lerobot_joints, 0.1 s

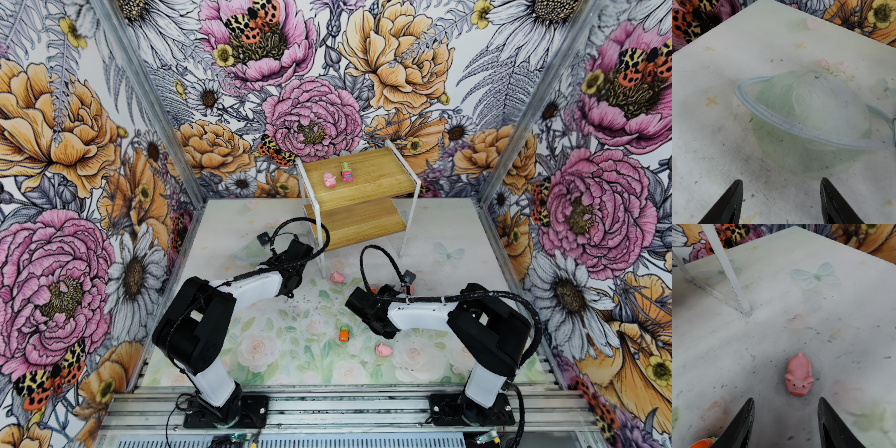R joints 52 102 50 -30 58 86, 296 -162 69, 72 -48 -51, -59 -81 -7, 48. L joints -28 98 54 -15 -44 -51, 385 230 100, 66 44 -61, 57 -82 2, 52. Camera -126 42 893, 64 -1 -77, -1 -100 1
{"right_j1.pos": 51.7, "right_j2.pos": 102.5, "right_j3.pos": 50.0, "right_j4.pos": -29.8, "right_j5.pos": 58.4, "right_j6.pos": 85.8, "right_grip.pos": 54, "left_j1.pos": -28.1, "left_j2.pos": 97.6, "left_j3.pos": 54.1, "left_j4.pos": -15.4, "left_j5.pos": -44.2, "left_j6.pos": -50.8, "left_grip.pos": 57}

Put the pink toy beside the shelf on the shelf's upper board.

{"right_j1.pos": 52.0, "right_j2.pos": 104.2, "right_j3.pos": 49.3, "right_j4.pos": -31.9, "right_j5.pos": 60.3, "right_j6.pos": 86.4, "right_grip.pos": 54, "left_j1.pos": -26.1, "left_j2.pos": 98.1, "left_j3.pos": 57.0, "left_j4.pos": -18.6, "left_j5.pos": -46.3, "left_j6.pos": -50.8, "left_grip.pos": 57}
